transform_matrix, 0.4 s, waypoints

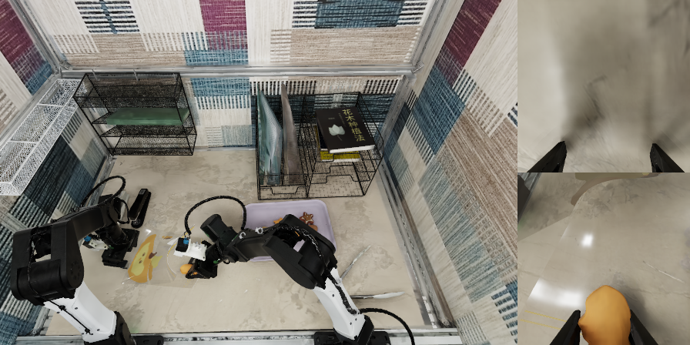R 214 155 23, -19 78 -60, 97 5 -24, 38. L 270 369 15, -3 2 -100, 99 -13 -3, 70. Camera -123 -68 909, 63 0 -77, -2 -100 -2
right matrix: 0.155 0.969 -0.192 0.214 0.628 0.054 0.777 0.155 0.763 -0.241 -0.600 0.023; gripper: 0.038
left matrix: 0.131 0.991 -0.033 0.270 0.991 -0.131 0.016 0.369 0.011 -0.035 -0.999 0.015; gripper: 0.070

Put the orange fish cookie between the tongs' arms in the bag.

right matrix: -0.009 0.999 -0.039 0.223 0.420 0.039 0.907 0.195 0.907 -0.008 -0.420 0.031; gripper: 0.000
left matrix: 0.134 0.991 0.000 0.275 0.991 -0.134 0.029 0.368 0.029 -0.004 -1.000 0.021
